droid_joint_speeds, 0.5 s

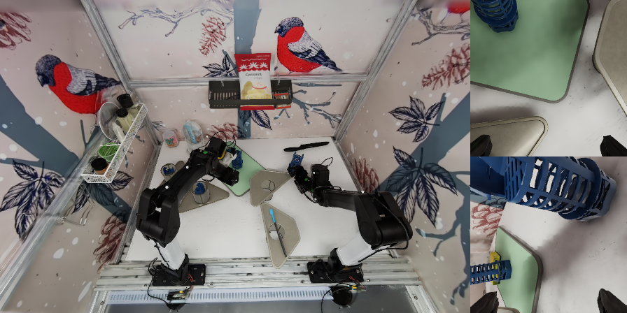R joints 7 92 36 24 -15 62, 408 -211 85, 77 36 -52, -32 -49 -81, 76. L joints -23 98 83 -51 13 8, 362 110 155, 26 -36 -90, -57 -80 15, 88. Camera -131 70 880, 65 1 -76, -1 -100 -2

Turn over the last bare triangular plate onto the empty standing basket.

[-0.18, 0.34, -0.50, 1.19, -0.65, 0.46, 0.14, 0.00, 0.00, 0.00, 0.00, 0.00, 0.00, 0.00]
